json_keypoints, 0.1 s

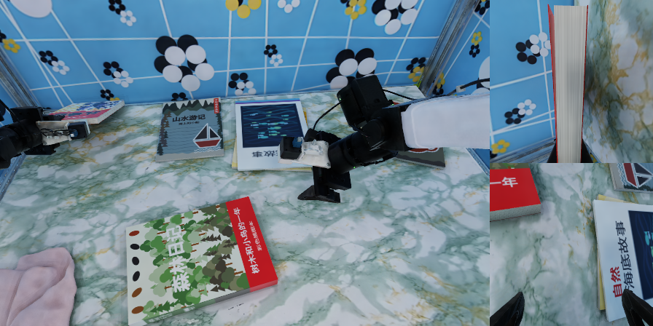R 392 -130 63, 28 54 -79, 96 -10 27, 93. L 583 412 93, 89 -16 -44, -44 2 -90, 14. Camera 21 3 542, 65 -2 -76, -7 -100 -3
{"right": {"points": [358.1, -194.9, 157.5, 338.1, -123.9, 47.3, 446.0, -135.1, 78.2]}, "left": {"points": [476.9, 431.4, 144.7, 575.7, 412.0, 77.3, 590.5, 411.3, 107.7]}}

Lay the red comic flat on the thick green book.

{"right": {"points": [368.9, -212.0, 158.2, 361.9, -124.5, 58.7, 466.0, -143.7, 98.9]}, "left": {"points": [441.1, 418.9, 185.5, 546.7, 397.6, 131.8, 554.1, 396.4, 150.4]}}
